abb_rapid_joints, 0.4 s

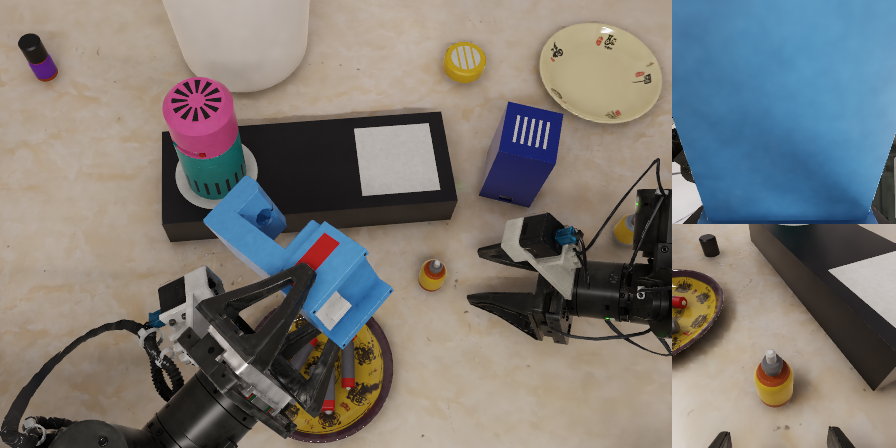R joints -4 98 25 7 -62 -60, 262 -175 43, 27 87 -42, 95 -31 -3, 50. L joints -74 77 13 75 -30 -108, 169 2 237, 70 -69 16, 16 38 91, 64. Camera 3 -2 745, 41 -2 -91, -1 -100 2
T_ROB_R: MoveAbsJ [-4.1,98.2,25.3,7.4,-62.0,-60.1], vmax, fine, tool0;
T_ROB_R: g_MoveTo 50.5;
T_ROB_L: MoveAbsJ [-74.5,77.3,12.7,74.7,-29.5,-107.6], vmax, fine, tool0;
T_ROB_L: g_MoveTo 64.1;

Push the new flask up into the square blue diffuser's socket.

T_ROB_R: MoveAbsJ [-3.6,102.8,26.4,8.9,-63.4,-64.2], vmax, fine, tool0;
T_ROB_L: g_MoveTo 23.4;
